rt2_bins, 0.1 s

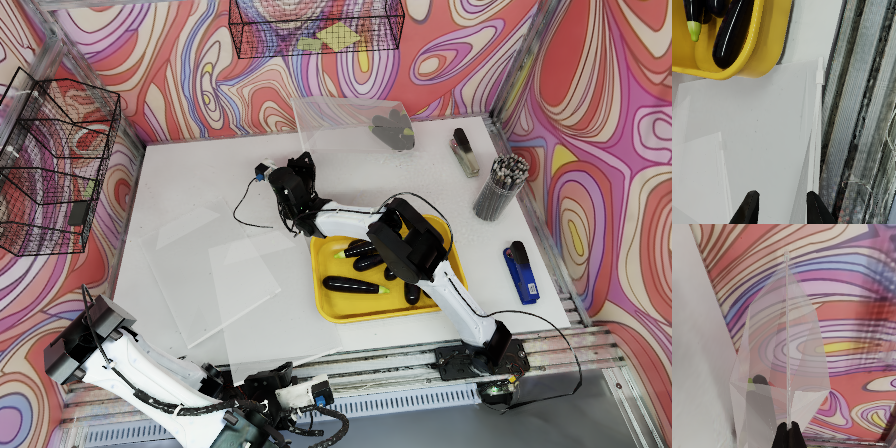R 518 45 145, 97 -22 -11, 9 -10 99, 2. L -3 113 121, 62 -33 -71, -79 -21 -58, 24. Camera -114 14 865, 50 -3 -86, -10 -99 -3

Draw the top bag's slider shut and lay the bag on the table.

0 128 130 119 134 130 127 255 125 131 124 129 127 127 186
